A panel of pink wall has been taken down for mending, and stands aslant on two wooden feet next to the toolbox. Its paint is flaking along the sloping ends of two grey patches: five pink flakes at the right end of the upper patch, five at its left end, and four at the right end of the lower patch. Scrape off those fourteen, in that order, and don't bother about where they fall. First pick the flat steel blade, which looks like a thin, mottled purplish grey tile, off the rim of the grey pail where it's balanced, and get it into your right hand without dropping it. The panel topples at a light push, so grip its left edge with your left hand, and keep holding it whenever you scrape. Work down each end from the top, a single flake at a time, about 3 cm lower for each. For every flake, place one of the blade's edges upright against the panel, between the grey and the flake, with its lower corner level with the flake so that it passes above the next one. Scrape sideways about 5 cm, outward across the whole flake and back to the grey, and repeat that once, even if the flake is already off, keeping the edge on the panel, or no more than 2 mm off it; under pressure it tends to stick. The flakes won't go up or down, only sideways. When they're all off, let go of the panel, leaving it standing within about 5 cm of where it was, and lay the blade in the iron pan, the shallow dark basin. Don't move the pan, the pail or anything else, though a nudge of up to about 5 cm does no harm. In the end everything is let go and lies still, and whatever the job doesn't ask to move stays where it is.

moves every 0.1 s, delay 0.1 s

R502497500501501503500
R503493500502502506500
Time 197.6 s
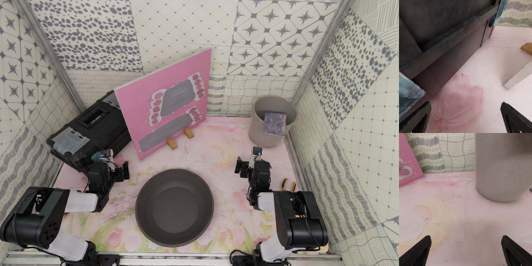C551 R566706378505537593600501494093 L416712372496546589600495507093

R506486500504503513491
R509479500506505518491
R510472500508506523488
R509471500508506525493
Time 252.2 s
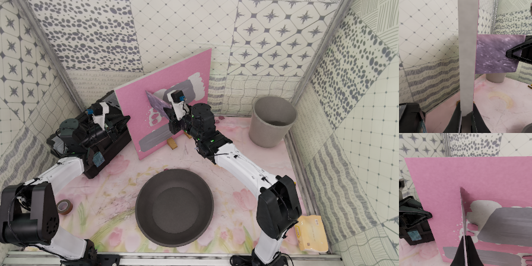C551 R475640389428507569569499572002 L438650387577492564564499423012

R528499524501517500498
R534498528501521500498
R529498524501518500498
R527499521501516500498
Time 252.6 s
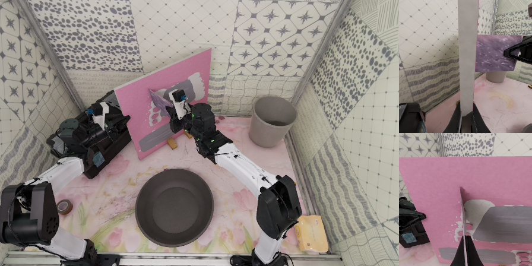C551 R477640391433507574574499568002 L438650387577492564564499423012

R527502512501515500498
R527505503501514500498
R522512500500512500498
R515510497500508500498
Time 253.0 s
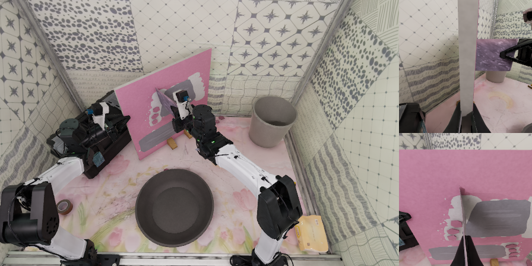C551 R482644393441510580580498560002 L438650387577492564564499423012

R509499496503505502498
R505492495504503503498
R503492494504502503498
R502490494504501503498
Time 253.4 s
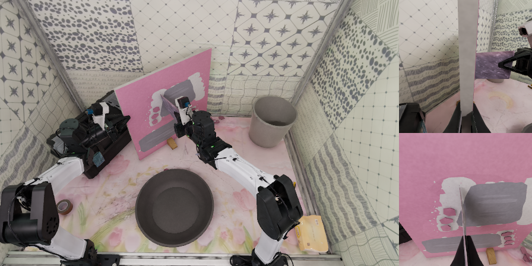C551 R484651394445513582583497556002 L438650387577492564564499423012

R501488497504501503498
R500486500504501504498
R498486502505501504498
R496486503505501504498
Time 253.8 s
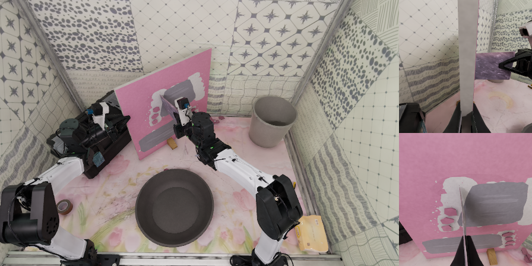C551 R483650393445511583583497556002 L438650387577492564564499423012

R496488503504501503498
R497490503503501503498
R499489502503501502498
R500488501503501503498
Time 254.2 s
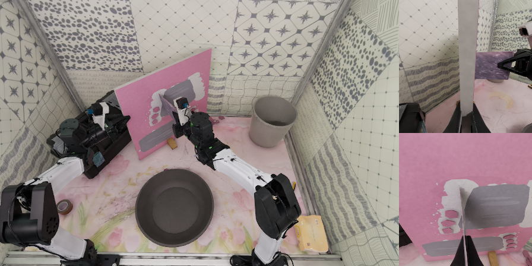C551 R482650394445510583583497556002 L438650387577492564564499423012

R500488501503501503498
R500489501503501502498
R500490501502501502498
R500493501
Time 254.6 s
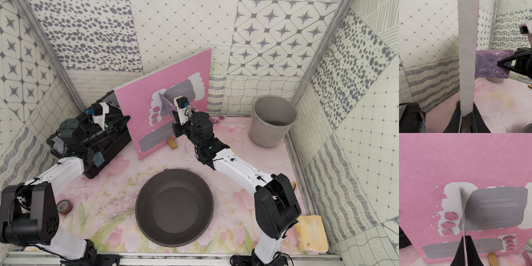C551 R482649394445508583583498555002 L438650387577492564564499423012

R500497500
hold
hold
hold
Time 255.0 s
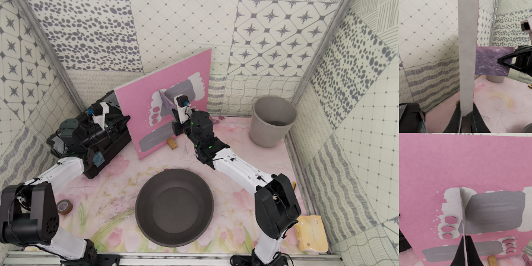C551 R482647394445507583584498555002 L438650387577492564564499423012

hold
R498501498500494500498
R496501496500489500498
R490501492500486500498
R485501488500486499498
R478501481500484499498
R474501476500483499498
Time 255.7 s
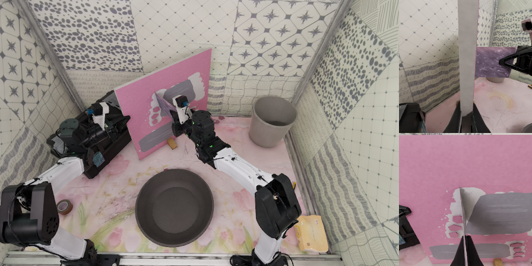C551 R479647392437507578578499563002 L438650387577492564564499423012

R477502480500486499498
R481502483500488499498
R493501493500494499498
R508502507500503499498
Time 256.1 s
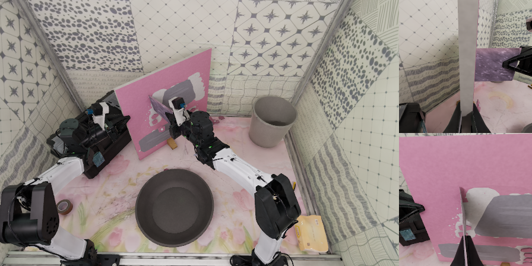C551 R475647389431506572572499569002 L438650387577492564564499423012

R522502519500510499498
R529502524500514499498
R525502520500512499498
R518501515500508499498
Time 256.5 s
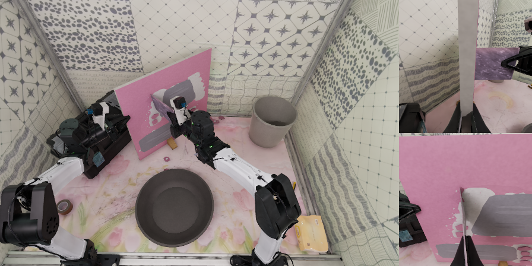C551 R478647391435507576576499565002 L438650387577492564564499423012

R500501500500499499498
R487501490500492499498
R477501481500487499498
R470501474500483499498
